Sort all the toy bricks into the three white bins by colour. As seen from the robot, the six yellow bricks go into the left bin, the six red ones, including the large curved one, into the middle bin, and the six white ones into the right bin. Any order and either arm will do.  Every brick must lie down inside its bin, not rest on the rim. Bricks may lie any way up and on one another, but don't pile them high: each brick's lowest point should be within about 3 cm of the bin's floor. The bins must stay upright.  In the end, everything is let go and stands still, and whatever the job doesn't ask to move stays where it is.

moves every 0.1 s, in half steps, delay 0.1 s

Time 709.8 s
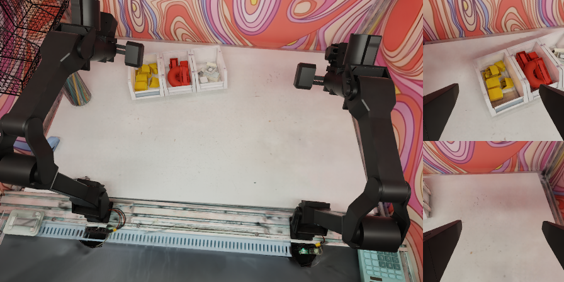C562 R580637375507565576600501490086 L434638396510568573598505482084

L464496443503490492500
L479498467502494496500
L493500486
L498500496
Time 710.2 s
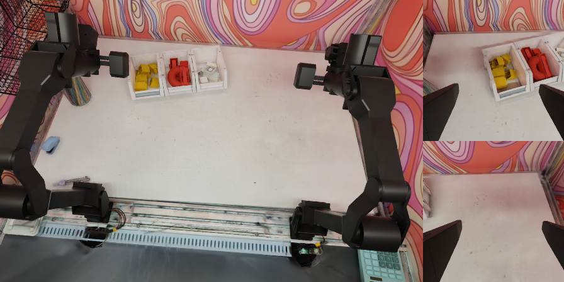C562 R580637375507565576600501490086 L428637386509566575599500489084

hold
hold
hold
hold
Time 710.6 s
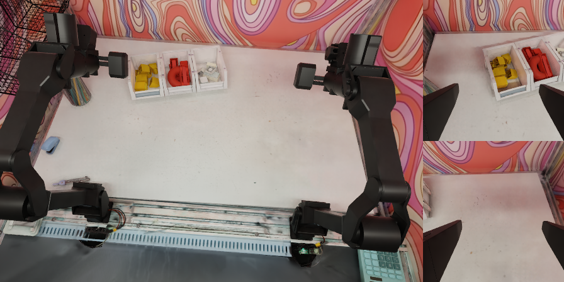C562 R580637375507565576600501490086 L428637385508566575599500489084

hold
hold
hold
hold
